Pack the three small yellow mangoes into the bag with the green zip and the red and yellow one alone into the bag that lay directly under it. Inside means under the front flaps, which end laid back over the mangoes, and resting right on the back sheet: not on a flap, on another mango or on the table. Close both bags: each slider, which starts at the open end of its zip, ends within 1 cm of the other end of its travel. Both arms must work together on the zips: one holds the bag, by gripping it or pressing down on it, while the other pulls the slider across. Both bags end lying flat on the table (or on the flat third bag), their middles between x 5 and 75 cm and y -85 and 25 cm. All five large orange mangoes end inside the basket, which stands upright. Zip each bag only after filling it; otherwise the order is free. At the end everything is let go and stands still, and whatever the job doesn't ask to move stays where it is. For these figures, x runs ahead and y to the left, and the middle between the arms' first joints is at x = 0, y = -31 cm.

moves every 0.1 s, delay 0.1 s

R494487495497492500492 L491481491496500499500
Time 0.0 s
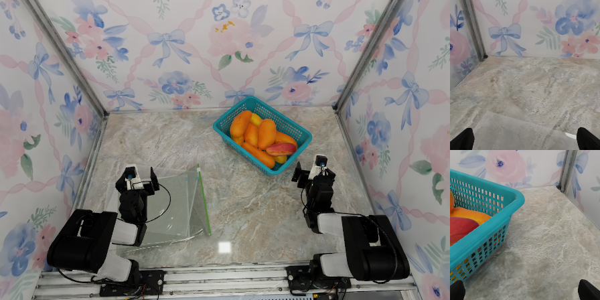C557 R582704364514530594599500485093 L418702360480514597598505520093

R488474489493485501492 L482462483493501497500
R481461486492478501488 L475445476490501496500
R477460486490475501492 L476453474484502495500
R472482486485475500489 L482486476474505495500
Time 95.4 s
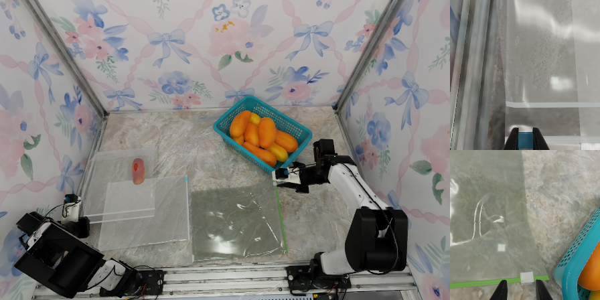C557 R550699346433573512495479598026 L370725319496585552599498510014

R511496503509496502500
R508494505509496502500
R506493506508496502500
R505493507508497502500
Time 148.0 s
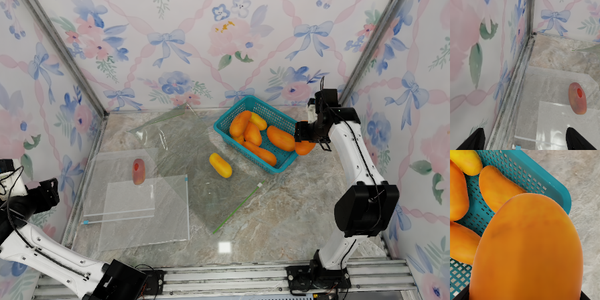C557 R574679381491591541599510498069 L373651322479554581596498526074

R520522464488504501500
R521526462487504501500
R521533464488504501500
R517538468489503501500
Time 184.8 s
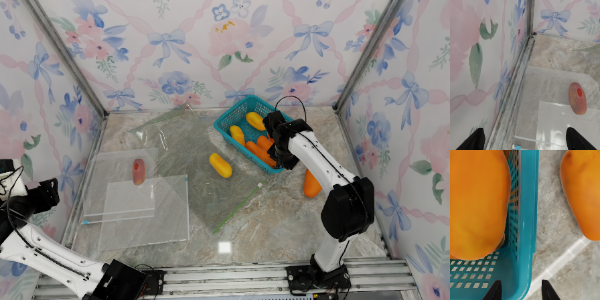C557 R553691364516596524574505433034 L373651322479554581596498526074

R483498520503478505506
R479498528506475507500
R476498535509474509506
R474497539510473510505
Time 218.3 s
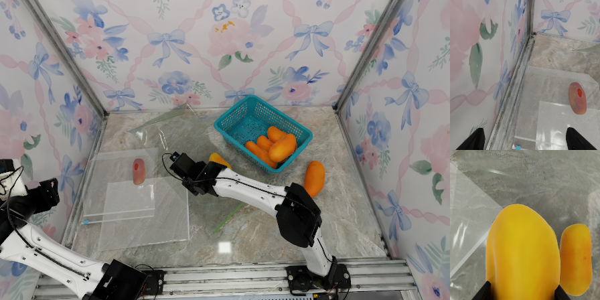C557 R473700352479584550566475571046 L373651322479554581596498526074

R489536497504504501500
R492524501505504502500
R493518504505504503500
R494515506506503504500
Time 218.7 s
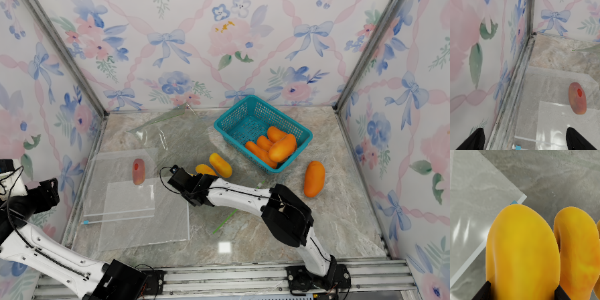C557 R472714349482586548566474570046 L373651322479554581596498526074

R496508506506503503500
R497503505505503502500
R497496505505503502521
R497493504504502502521
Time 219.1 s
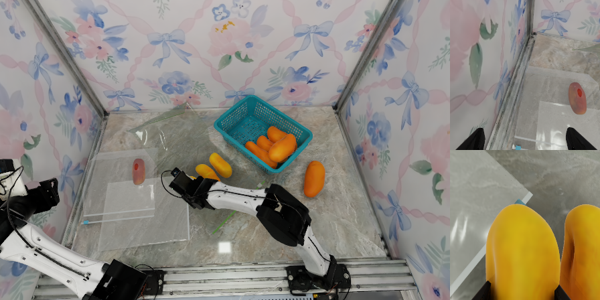C557 R471719349481585550567475570049 L373651322479554581596498526074

R499494504504502501513
R500495503504502500500
R500495502503502500500
R500497501
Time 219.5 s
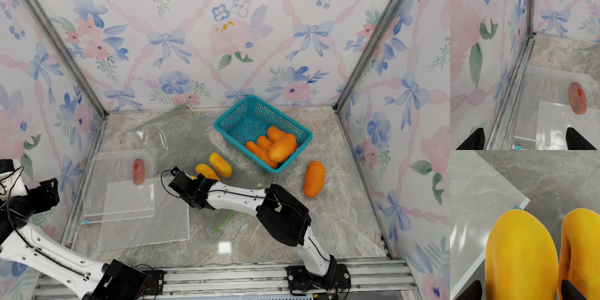C557 R471718350480583552568474568065 L373651322479554581596498526074

R502484495
R504470489
R505458484
R504458487
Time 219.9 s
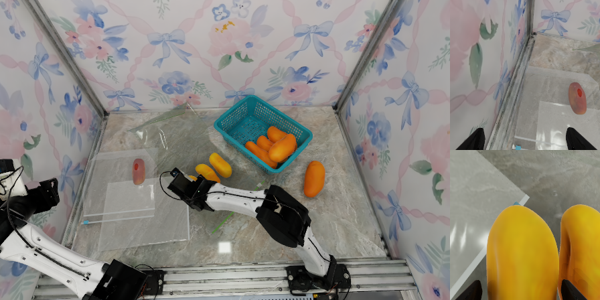C557 R471717348482583552568472568065 L373651322479554581596498526074

R503448490501500503500
R504444491501501503500
R505440489
R515440488501502502500
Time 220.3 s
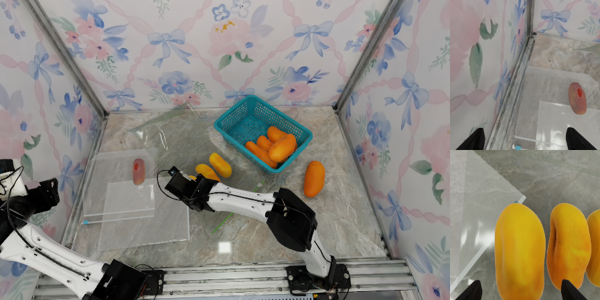C557 R471705344482583553569473567065 L373651322479554581596498526074

R525444488500504502500
R527457491500505501500
R535471495499508502500 L507505507501501495500
R543483499498511503500 L515511514502503490500
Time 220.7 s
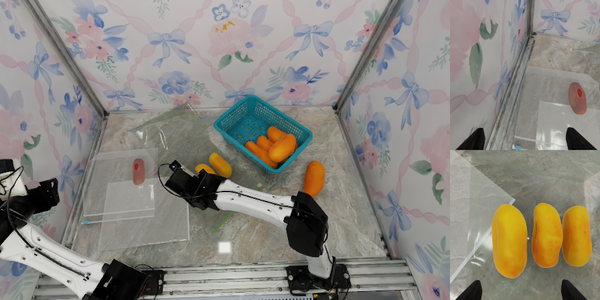C557 R475693342481582554571474565065 L373651322479554581596498527074

R549489500497513503500 L519515517503503486500
R552489503498514504507 L521517519503503484500
R551487504499515505507 L521513519505503483500
R552489503499515506505 L522511520506503483500
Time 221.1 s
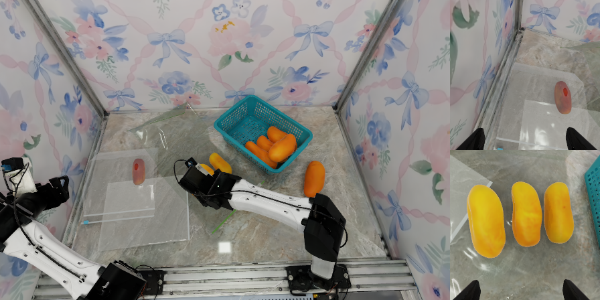C557 R489692341486583554578476557070 L378656327489556582596485523074

R536489503499511505500 L516506515505502488500
R535490504499510505500 L516506515505502488500
R537491503499511506500 L517506517505503487500
R547494502498513505500 L522510520505504484500
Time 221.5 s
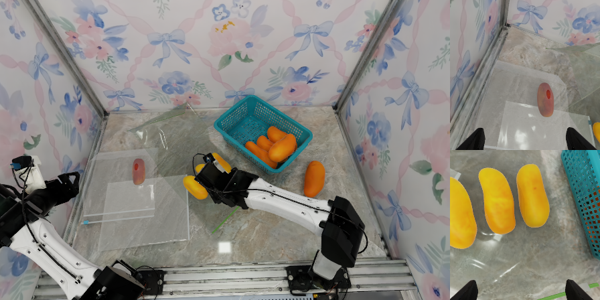C557 R500692342490583554585479548072 L383660332498554584594471520074

R534491502499510506500 L516507515505503488500
R532490501499509506506 L516507516505502487500
R536494499498510506506 L517507517505503486500
R545496499498512506500 L522510521505504484500
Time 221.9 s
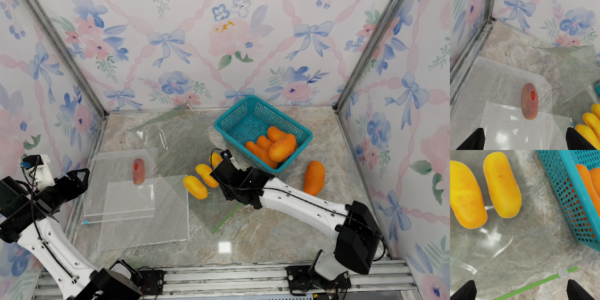C557 R512691344494583555591482537076 L388664337507551586589458517074

R533493500498509506500 L515505515505503488500
R531493499498508506500 L515506516505503488500
R533495499498509506500 L516507518505503487500
R544498498497511506500 L521511521505504484500
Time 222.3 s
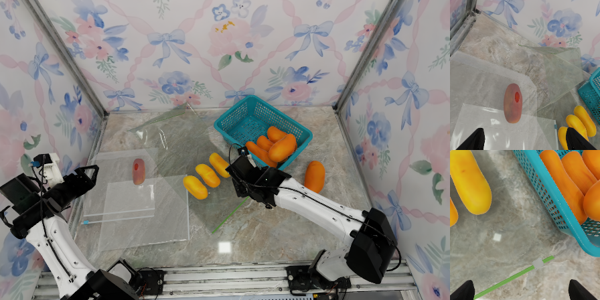C557 R523690345498584555595485527078 L393668341516547587584447513074

R533496498498508506500 L515507516504503487500
R531495497498508506507 L513506517505502487500
R533497497497508506507 L515506519506503487500
R541499497496510506500 L521511521505505484500
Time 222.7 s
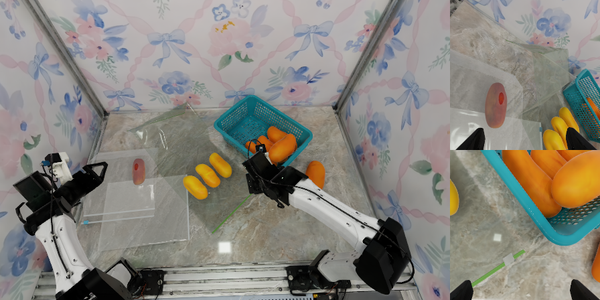C557 R535690346501584554598489516082 L398672346524541588576436509074

R531497497497507505500 L515506516504503488500
R529497495497506505500 L514504517505503488500
R532499495497507505500 L515503518506503487500
R542500495496509506500 L520509521506504484500
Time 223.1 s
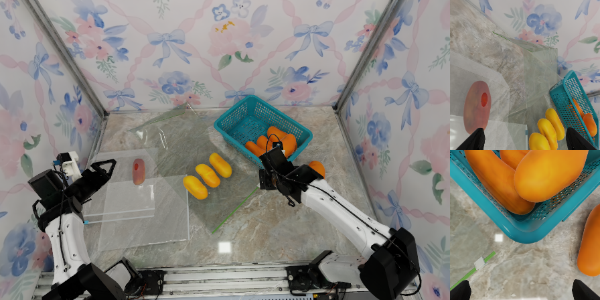C557 R546690348504585553600493504084 L403676351532535588567426505074

R531498495497506505500 L514506516505503488500
R528498495497505505506 L514502516506503488500
R530499495497505505506 L515500518507503488500
R539501495496508505500 L521506521507504485500
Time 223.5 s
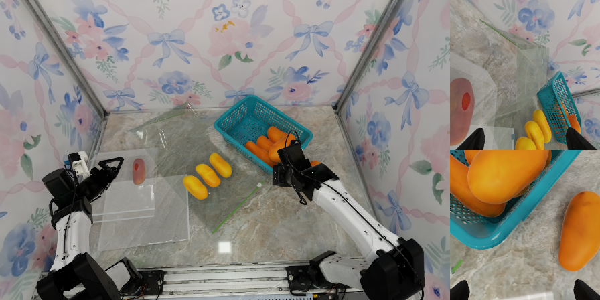C557 R558690349507586551600497492088 L408680356539528588556417501074

R529499494497505504500 L515504515505503488500
R526500494498504505500 L515501517506503488500
R528502494497505506500 L516498519509503487500
R532503495498507506500 L520503520508504486500
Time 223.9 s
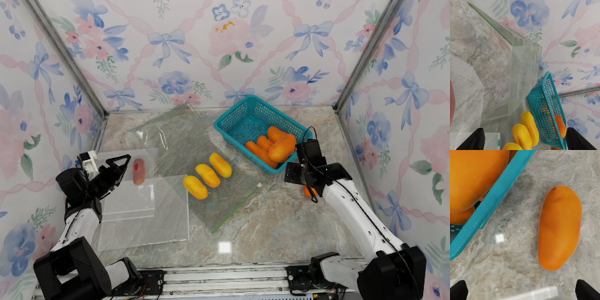C557 R569691349510587548598499480089 L413685361545520587544410498074

R527507496499504505500 L518505516506503486500
R517511497499499504500 L513495514508502489500
R512511498500496503500 L510490512509501492500
R509507501502496503500 L508492509508501494500
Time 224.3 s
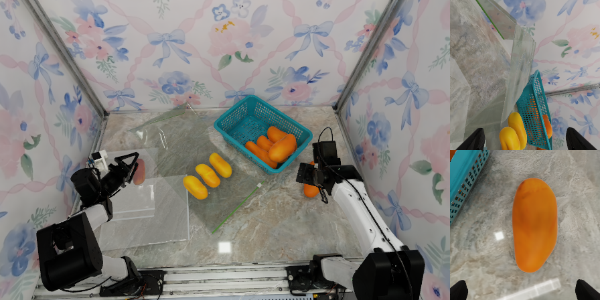C557 R580695348512589544596501472089 L418690366551512585531405495074

R507504503503496502500 L507495507506500495500
R505502503503496502500 L506497505505500496500
R504500503503496502500 L505498504504500496500
R504500503503496502500 L504500504503499496500
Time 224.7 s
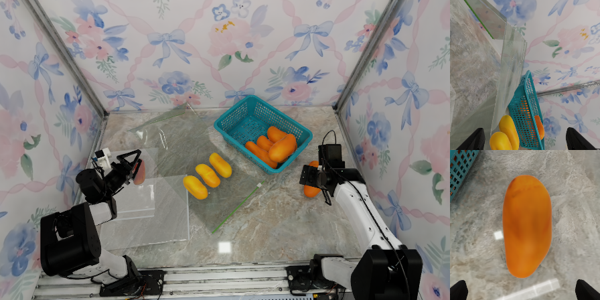C557 R583698348511589544596501472089 L421689368553505585526404490074

R504501502502496502500 L504501504502499496500
R504502502502497502500 L504502504502499497500
R502500502502497502500 L503501503502499498500
R500499501502497502500 L501500502
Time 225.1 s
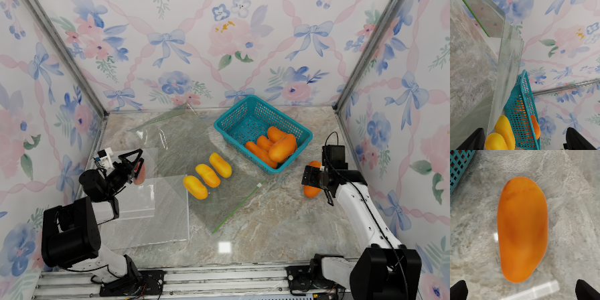C557 R585699349511589545596502473089 L422689369554502584522403488074

R498498501501497502500
R498498501501497502500
R498497500501497502500 L500502501
R498498500501498503500 L500503501
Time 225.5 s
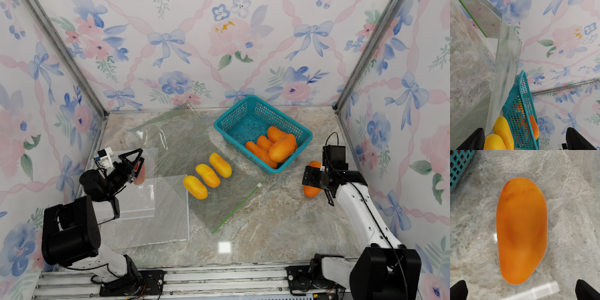C557 R585699349511589545596502474089 L422689370554501584522403487074

R499497500501498502500 L500503501
R499497500 L500502501
R499497500
R499497500
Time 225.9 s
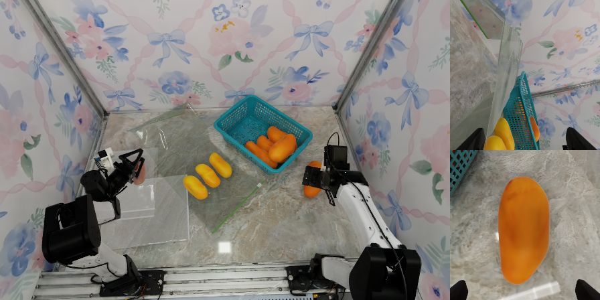C557 R585700349509589545597503475089 L422689370553501585521403487074

R500498500
hold
hold
hold
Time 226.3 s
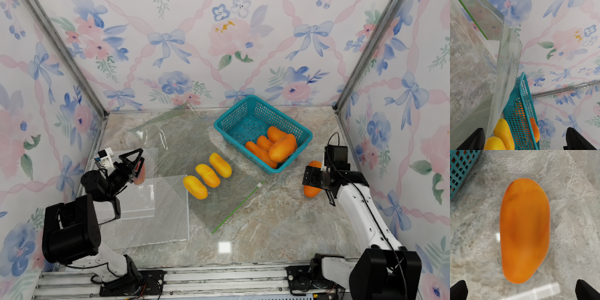C557 R585699349508588546597503476089 L422689370553500585522403487074

R504512507505502499500 L492501511
R506525515510503497500 L484501523500501500500
R506524514510503497500 L484498522
R508522521512503497500 L481494526
R510520529515504496500 L478493527501502500500
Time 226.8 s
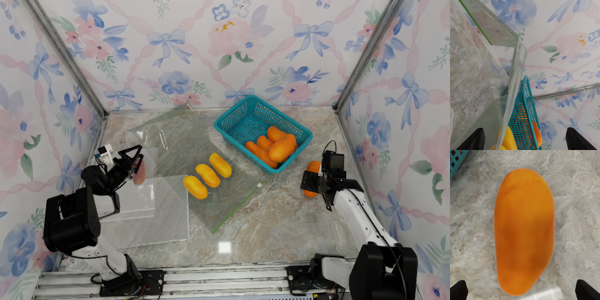C557 R585707349509586550597504475089 L419691376553501585521403488074

R511527530511504496500 L479495533
R512530529508504497500 L483497533498502498500
R513525532507503498500 L494498530497501497500
R513524531507503498500 L499498529496501496500
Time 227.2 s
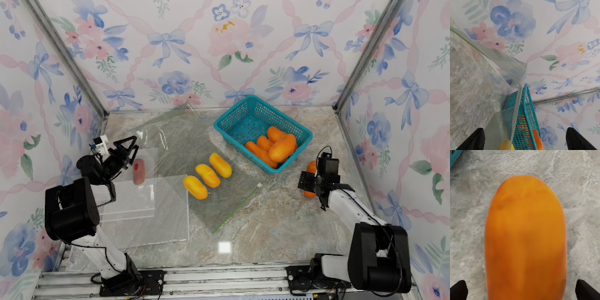C557 R587717355511583555597504474089 L413690385553500585521403486074

R509515522505502498500 L503496527497499497500
R505507514504501498500 L506494526
R503499508504501498500 L509487517505499505495
R503500505503501499500 L510481510511499511495
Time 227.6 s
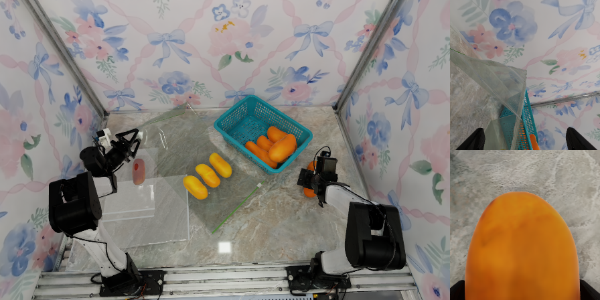C557 R589722361512581558596505473089 L415689393554500584519403487073

R502502502501501499495 L512477500516499516492
R502503501500501499495 L513471494520500520492
R502504500499501499492 L515465487523500522492
R502505499499501499492 L515461482525501523494
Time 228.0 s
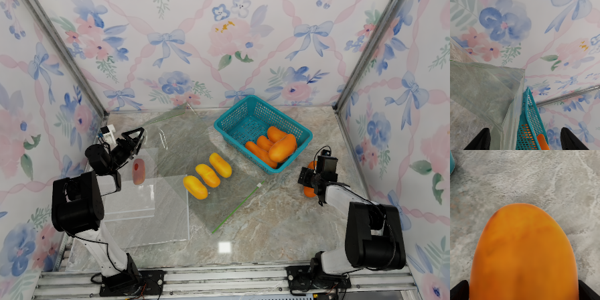C557 R589721362513579560596505473084 L419687393554499584530407479063

R501504499499501499492 L516462480526501523494
R500502499500500500492 L516465479526501523500
R500500500500500500492 L520469474525501523500
R499500500500500500492 L524470470524501523500
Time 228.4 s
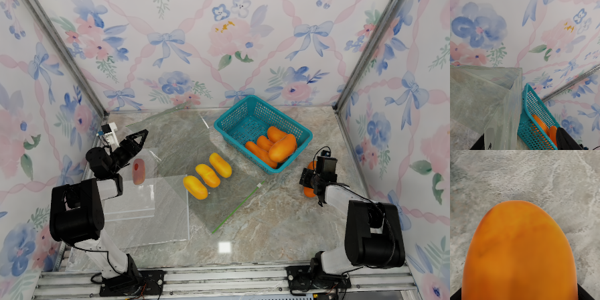C557 R590722362514580559596504472073 L425680387557494582547421461056

R500485499500500500492 L526473466523501522500
R500470499500500500492 L526477466522500520500
R500463499500500500492 L520483472518499517500
R500452501501500500492 L519489473513500513500
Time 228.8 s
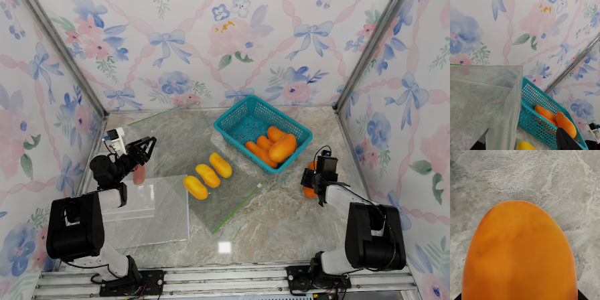C557 R590719361514580558596504472067 L434676377561491579559439447056

R500450500500500500495 L519491472510501510500
R500458498498500501495 L517493474507502507500
R498458499498499500506 L518495474505503506500
R496458499498498500500 L517498475504503505500
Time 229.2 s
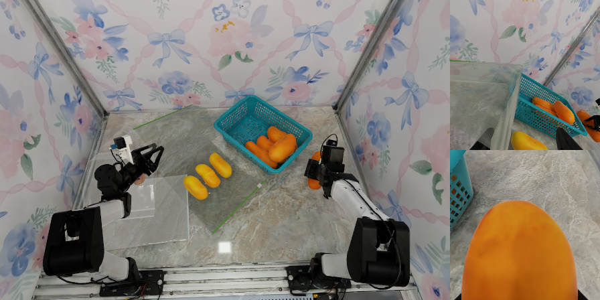C557 R590705364514578560596504472066 L441675369564491576562448442056

R494454501499497500500 L519501473502503504500
R490451506500497500500 L520503472502504505500
R486452510500496500500 L520504473502504505500
R482457511499495500500 L519505475502504505500
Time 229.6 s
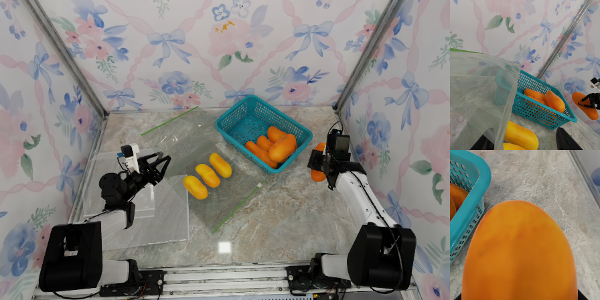C557 R589692366513578561596504473066 L449676360569492572560451438056

R477469515498495500500 L520508473501505505500
R473480519497496500500 L521510471501506506500
R474489516497496500500 L518508475501505506500
R473491519499497500500 L516508476502506506500
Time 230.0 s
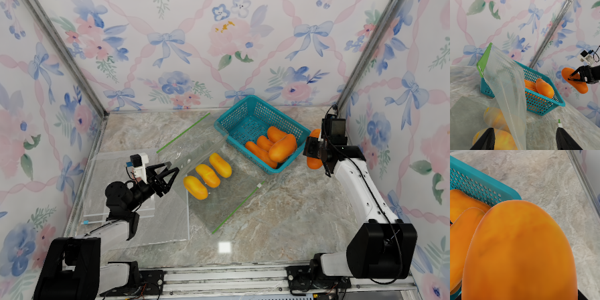C557 R582683373510578562598504480066 L456679351574495567558453433056

R473491522500498500500 L515510477502506506500
R469489527502498500500 L517513475501507507500
R468490530502498500500 L518514473502508508500
R468491530502498500500 L517513473503509509500
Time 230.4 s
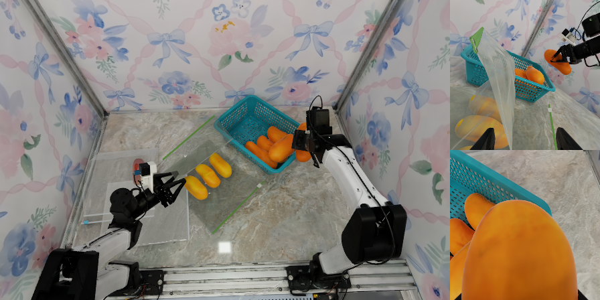C557 R572682381508578562599503484066 L462682343579499561554456428056

R469491532502498500500 L515515474503510510500
R477492522 L511512481503508509500
R477493522502499501500 L510513478503509509500
R475493523502499501500 L511515473503511510500
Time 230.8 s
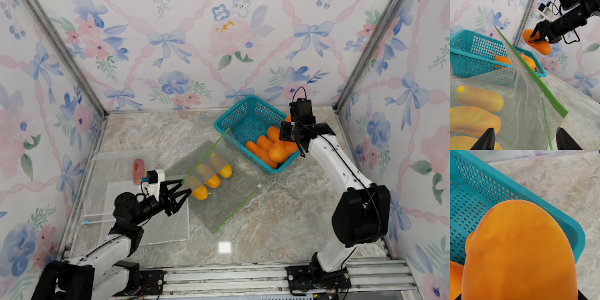C557 R563682390506578563599503488066 L467686336584503555552462423056

R470492530503498501500 L513517468503513511500
R466495532503497501500 L511517466503514512500
R467497531502497501500 L508519464503515512500
R469497531502497501500 L506521463502515513500
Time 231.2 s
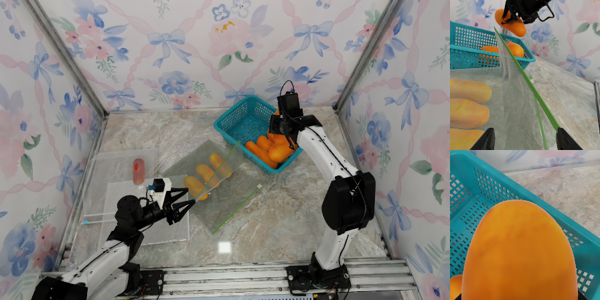C557 R554682399503576565600504491066 L471688329588509546547471417056

R469497531502497501500 L501520464501513512500
R468497530502497501500 L496518465499510511500
R467498530501497501500 L491515467499508509500
R477498519 L493514475497506507500
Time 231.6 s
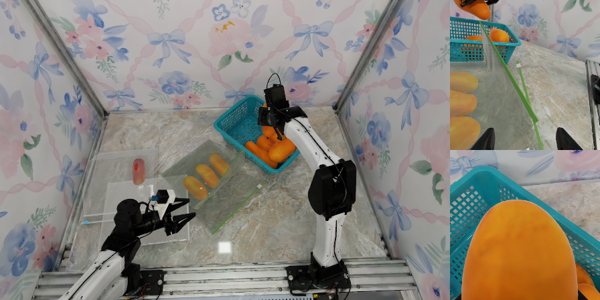C557 R544683411500574567600505495066 L471691319591516538541480411056

R477500518500498500500 L490511483495502507495
R476501519500497500500 L487506487495498507495
R469499528501496501500 L483497490497495507500
R476502518500497500500 L487490493500497505500
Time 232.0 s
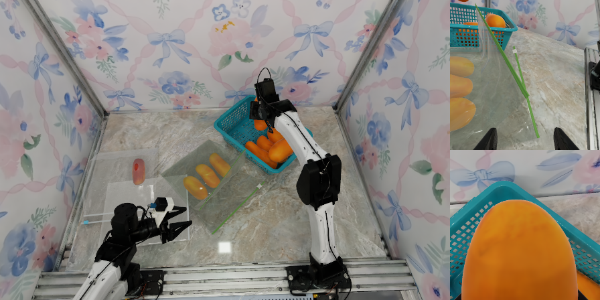C557 R536683419497573569600506498066 L468694314590523537542480411052

R486504504498498500500 L488486502501494510495
R495504493496499499500 L488487509500490515495
R498498495 L487482517503486519492
R497496496 L488482522504484521492
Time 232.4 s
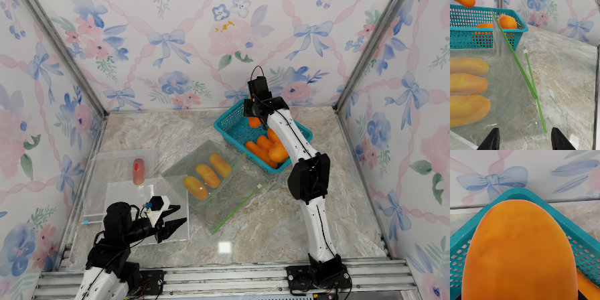C557 R532685423496573568600506500066 L465689316584530545550487415046

R497495498 L491491529499482520492
R497494499 L492497535495478518492
R496496499 L495500540493477515492
R497500499 L497499539493477512492
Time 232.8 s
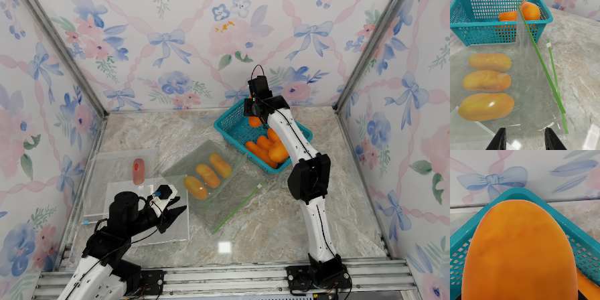C557 R532684422496573568600506500066 L465686323570546554563496422034

R498504499 L497494537496479509492
R500503500 L496489526500484504492
R501503501 L497486523501486502492
R501503501 L499483520502488501492
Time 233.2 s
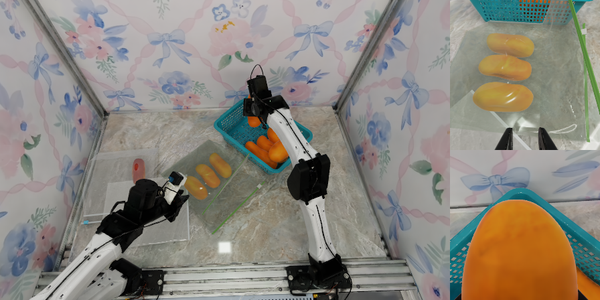C557 R531683422496573568600506500066 L465691332554560559575497434023

R500502501 L502483521501490501492
L502485518501491500492
L501484516502492500493
L502484514502493499494
